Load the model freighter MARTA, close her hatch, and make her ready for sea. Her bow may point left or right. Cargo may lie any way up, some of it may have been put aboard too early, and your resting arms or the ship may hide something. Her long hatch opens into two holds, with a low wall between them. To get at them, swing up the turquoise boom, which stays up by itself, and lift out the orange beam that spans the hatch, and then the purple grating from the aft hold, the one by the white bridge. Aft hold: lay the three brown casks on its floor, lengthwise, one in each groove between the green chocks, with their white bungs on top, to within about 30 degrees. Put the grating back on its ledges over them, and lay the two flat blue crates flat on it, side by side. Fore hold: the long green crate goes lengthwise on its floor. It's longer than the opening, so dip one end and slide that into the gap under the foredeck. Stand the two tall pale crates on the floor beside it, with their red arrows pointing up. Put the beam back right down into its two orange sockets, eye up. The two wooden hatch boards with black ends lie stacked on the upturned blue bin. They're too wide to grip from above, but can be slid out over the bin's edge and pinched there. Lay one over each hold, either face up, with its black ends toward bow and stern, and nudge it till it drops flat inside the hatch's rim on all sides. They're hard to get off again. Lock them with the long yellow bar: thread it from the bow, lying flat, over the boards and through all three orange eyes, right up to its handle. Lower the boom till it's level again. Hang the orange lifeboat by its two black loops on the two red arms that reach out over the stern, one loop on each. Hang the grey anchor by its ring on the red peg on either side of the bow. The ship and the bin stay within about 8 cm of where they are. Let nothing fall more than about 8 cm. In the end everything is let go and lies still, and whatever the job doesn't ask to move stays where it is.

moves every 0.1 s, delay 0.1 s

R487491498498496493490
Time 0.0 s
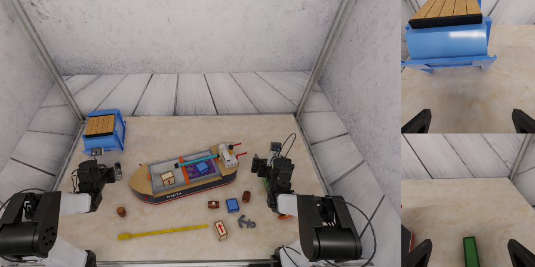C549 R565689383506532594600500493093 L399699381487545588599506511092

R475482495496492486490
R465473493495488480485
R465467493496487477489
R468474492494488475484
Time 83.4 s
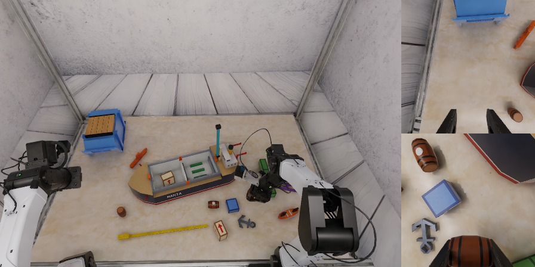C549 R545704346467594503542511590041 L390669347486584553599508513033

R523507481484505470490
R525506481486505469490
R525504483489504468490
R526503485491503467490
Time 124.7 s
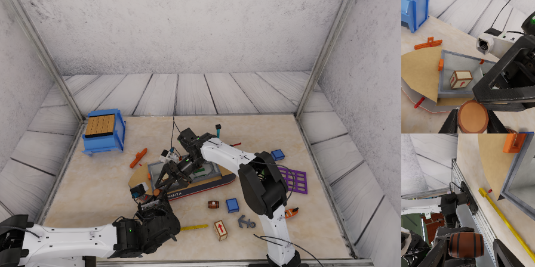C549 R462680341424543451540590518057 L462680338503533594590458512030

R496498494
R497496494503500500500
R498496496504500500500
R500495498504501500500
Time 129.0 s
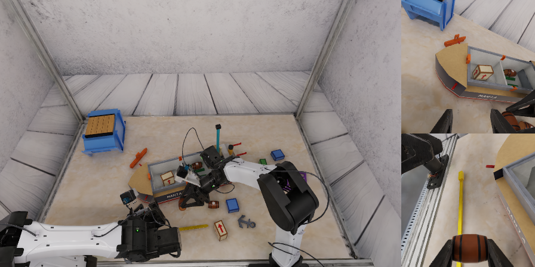C549 R480695336421553468489538592041 L451679331483549586590471534042

R512510506522492505490 L475504516481495505500
R511509505518494504490 L478502515484495504500
R510510506519493503490 L477500515483496501500
R510510506520493503490 L476501514482497500500
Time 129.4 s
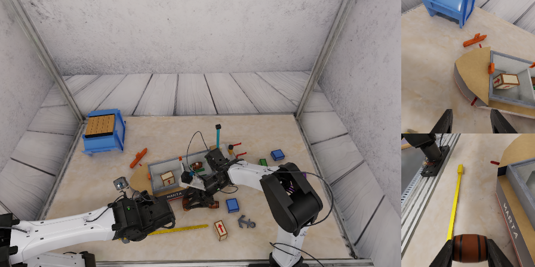C549 R483697336421554472480521596041 L443681336474560575588482544042

R510510506518494503490 L476499515484497498500
R508511506515496502490 L475497514484498496500
R505511507512497502490 L474496514484500494500
R504511507509498501490 L472494515485500492500
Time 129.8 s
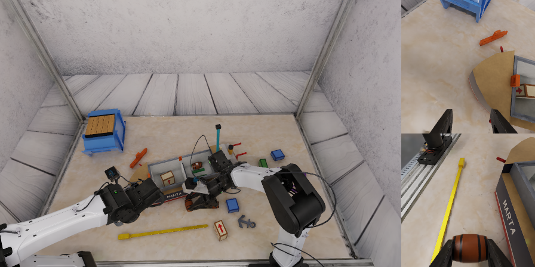C549 R485700337421555475473505596041 L430683341468573561583490556042

R503512507506499500490 L471490514488501491500
R503514506503500500490 L473489512490503489500
R503517504 L471487513492504488500
R503517503 L483487511495505490500
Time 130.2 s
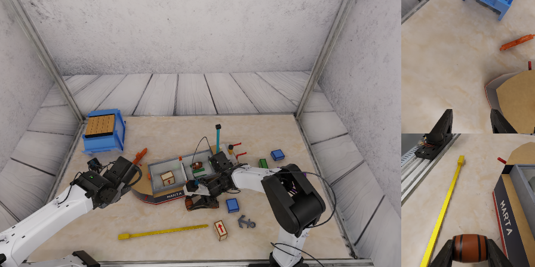C549 R486701337420555477471498596041 L416682344469583548577492563042

R503518503498501498490 L484484510499507490500
R503519502498501497490 L482481510501508490500
R503521501497502497490 L470477510503505489500
R504520501497502497490 L480478511504506491500
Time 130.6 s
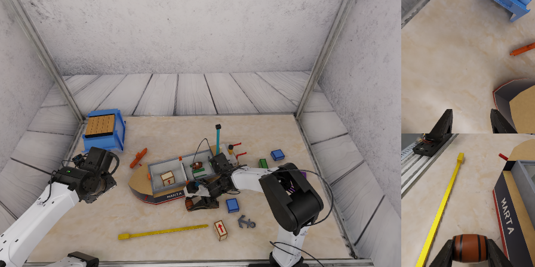C549 R486704338420555477471497596041 L406680345476587543575489565042

R504521501496502497490 L484478509506507493500
R503520502496502497490 L486479507507507495500
R503518502496502497490 L487479507508505496500
R503516501496502497490 L488477508509504497500
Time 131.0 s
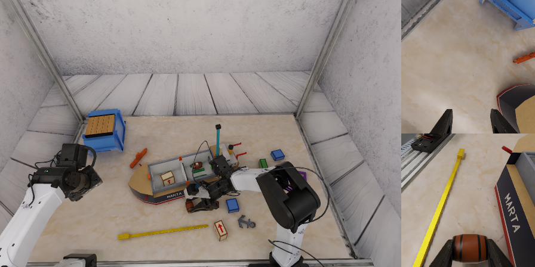C549 R486707337420555477471498596041 L398677345480588544575485565042

R503513501497502497490 L490478509509504497500
R503513501497502497490 L489478508509503497500
R504513501496502497490 L490478508509503498500
R504513501496502497490 L494478509509504498500
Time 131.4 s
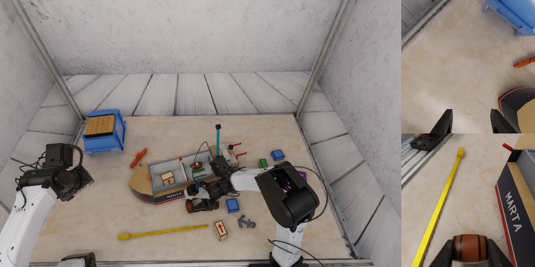C549 R486707338420555477471498596041 L394675345483587545574481564042

R503511500497501498490 L497481509508503499500
R502506500 L497481509508503499500
R501502500 L496481508508503499500
L493480507509502499500
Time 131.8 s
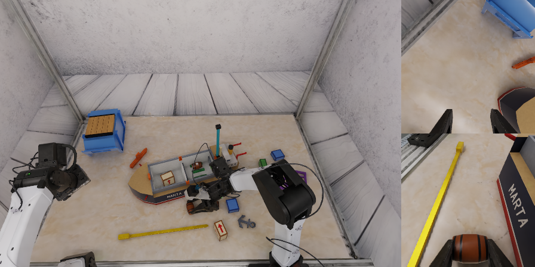C549 R486710338421556477472500596041 L392674345484587547575480563042

L493480507509503500500
L497481508508503500500
L499482509508503500500
L501483509508503500500
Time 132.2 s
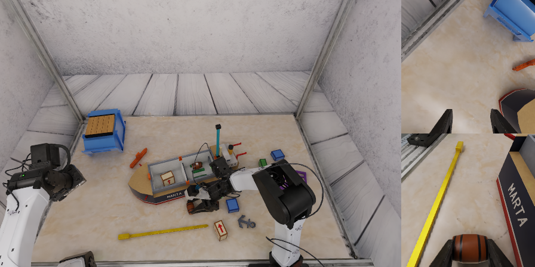C549 R487710338421556477472500596041 L390673344484586548575479563042

L500484508507502500500
L500484508507502500500
L500484508507501501500
L500486507507501501500
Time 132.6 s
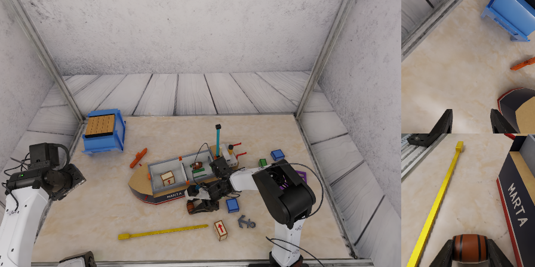C549 R487710338421556477472500596041 L390672345485586550576477562042

L500490506505501501500
L500495504
L500498503
hold
